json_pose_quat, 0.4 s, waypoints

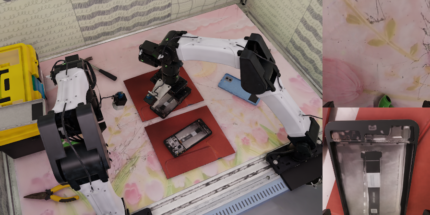R 359 -10 42, -2 -2 -100, 92 40 -3, 90. L 330 273 88, -2 1 -100, -100 2 2, 90. Camera -122 236 837, 47 -21 -86, -40 -92 0
{"right": {"position": [0.359, -0.010, 0.042], "rotation": [0.002, -0.549, -0.836, 0.014], "gripper": 0.090}, "left": {"position": [0.330, 0.273, 0.088], "rotation": [0.002, 0.700, -0.714, -0.009], "gripper": 0.090}}

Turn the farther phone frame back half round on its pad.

{"right": {"position": [0.358, -0.012, 0.062], "rotation": [0.000, -0.811, -0.585, 0.014]}, "left": {"position": [0.330, 0.273, 0.089], "rotation": [0.002, 0.701, -0.713, -0.007], "gripper": 0.091}}
